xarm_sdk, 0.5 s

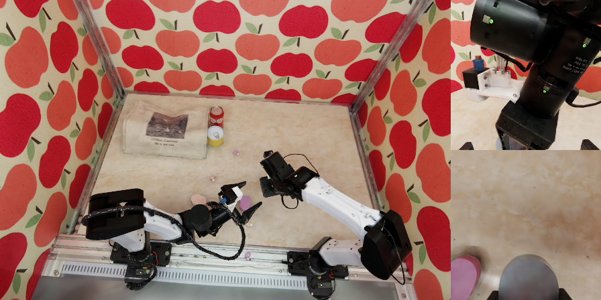R 235 -129 106, 40 14 -91, 31 -95 -1, 41. L 153 -52 201, 59 -80 10, -80 -60 0, 76. Camera -182 24 974, 54 1 -84, 6 -100 2
right.set_servo_cartesian([234.7, -129.0, 106.4, -179.3, -24.8, 17.7])
right.set_gripper_position(376)
left.set_servo_cartesian([152.8, -52.0, 201.0, -0.9, -84.5, 127.5])
left.set_gripper_position(702)

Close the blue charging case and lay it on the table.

right.set_servo_cartesian([242.7, -156.9, 33.0, -179.8, -26.4, 16.0])
right.set_gripper_position(311)
left.set_servo_cartesian([152.0, -51.4, 201.5, -0.2, -84.5, 126.7])
left.set_gripper_position(712)
